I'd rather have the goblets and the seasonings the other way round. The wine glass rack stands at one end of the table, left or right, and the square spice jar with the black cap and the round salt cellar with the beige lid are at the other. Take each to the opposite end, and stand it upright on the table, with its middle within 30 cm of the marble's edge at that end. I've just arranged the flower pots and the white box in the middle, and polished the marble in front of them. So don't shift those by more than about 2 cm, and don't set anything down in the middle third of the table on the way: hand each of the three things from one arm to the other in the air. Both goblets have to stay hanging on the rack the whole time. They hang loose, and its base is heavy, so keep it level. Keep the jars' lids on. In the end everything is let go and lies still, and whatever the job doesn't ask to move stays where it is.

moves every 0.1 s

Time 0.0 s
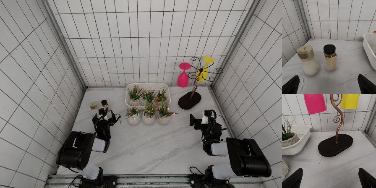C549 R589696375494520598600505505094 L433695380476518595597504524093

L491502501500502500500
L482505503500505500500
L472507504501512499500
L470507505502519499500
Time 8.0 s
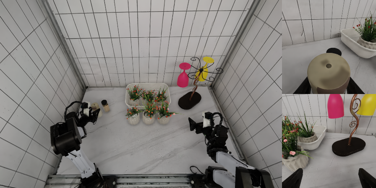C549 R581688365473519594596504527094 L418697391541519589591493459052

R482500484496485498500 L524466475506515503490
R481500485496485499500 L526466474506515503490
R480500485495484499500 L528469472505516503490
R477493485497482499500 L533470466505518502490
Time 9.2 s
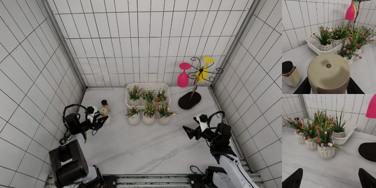C549 R566685353438525575578505563094 L441682368571517569570496429052

R478487488501485499500 L534485469503517500490
R478489488501485499500 L535488469503517499490
R477490487500484499500 L537490468503517499490
R474488486500482498500 L543490464503519499490
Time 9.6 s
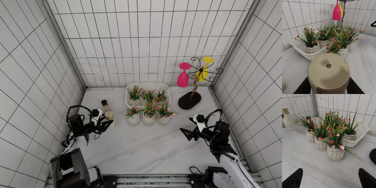C549 R559683350429526565568504573094 L451681361579517559560496420052

R479488489500485499500 L535489469504517499490
R479490489500485499500 L534487471504516499490
R478492488500484499500 L537488471503517499490
R474490487500482498500 L543487468503519499490
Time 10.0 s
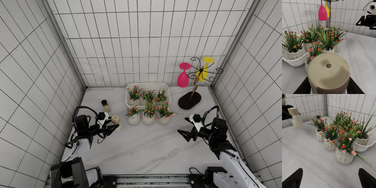C549 R553681348421527554557504582094 L462680354587517547548497412052

R479490489501485499500 L534488473503515498490
R479490489501485499500 L532487476502514498490
R478491488500485499500 L535486477502514498490
R474489487500482499500 L541481477503516499490
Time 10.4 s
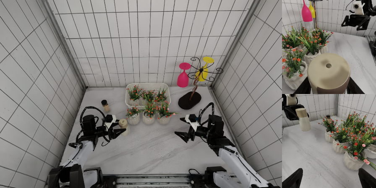C549 R547679345414529543545503589094 L474679346593517532533495406052

R480489489501486499500 L531482482504513499490
R480490489501486499500 L529481486504511499490
R479492488500485499500 L532477488505511498490
R475490488500482499500 L539474487506514498490
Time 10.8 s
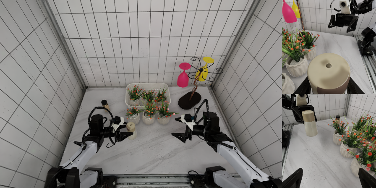C549 R540678343410530531533502594094 L485679340597517518520493402052

R480491490500485500500 L531473492506511498490
R480491489500485500500 L530471498506509498490
R479492487500484500500 L533469498507510498490
R475490487500482500500 L540468497507512497490
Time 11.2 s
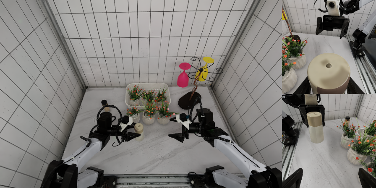C549 R534676341407531517519502598094 L496675337598518505507493401052

R481491489501486500500 L531471497507510497490
R477493488500487500500 L532474500506505497490
R472495488500488500500 L536476501506502497490
R466495488500488500500 L541476503507500497490
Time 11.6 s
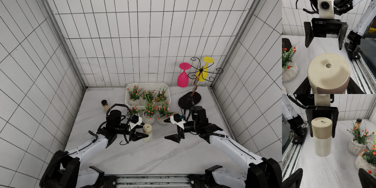C549 R526676337405532504505502600094 L507674334598519497499492400052

R473494493500491501500 L534475505507499496490
R475495499501496501500 L519474509508497495490
R477497503 L509474510508497494490
R477498504 L504474508508498494490
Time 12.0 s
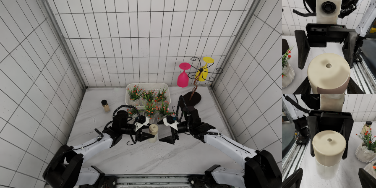C549 R518677335405532497498502600094 L514674335598520498500492400052

R480498505 L503475506508499495490
R484499505 L503475504507500495490
R486499504 L502476504507500495490
R488499504 L502478503507501495490
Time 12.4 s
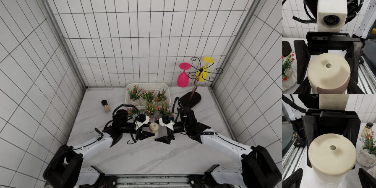C549 R514677336405532498498501600094 L514671336598518499500494400052

R489500503 L501484501505501496490
R489501502 L500489499503501498490
R489501502 L500494497
R492500502 L499496497
